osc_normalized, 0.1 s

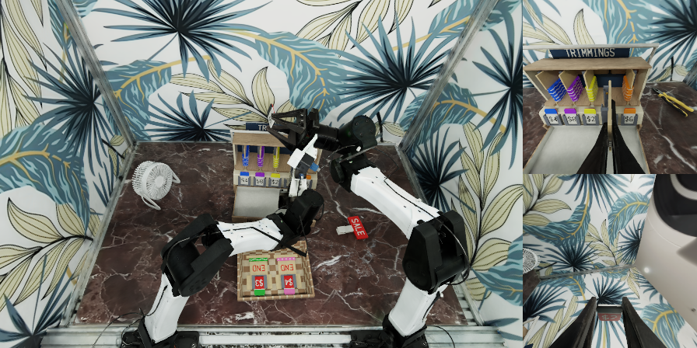R 384 15 439, 9 96 26, -3 -26 97, 31. L 415 -65 174, 97 -5 -23, -5 -100 -1, 4. Camera -115 58 879, 62 -2 -78, -1 -100 2

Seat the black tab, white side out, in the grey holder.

[0.000, 0.000, 0.000, 0.000, 0.000, 0.000, 0.37, 0.025, -0.008, 0.005, -0.006, -0.003, -0.001, 0.98]
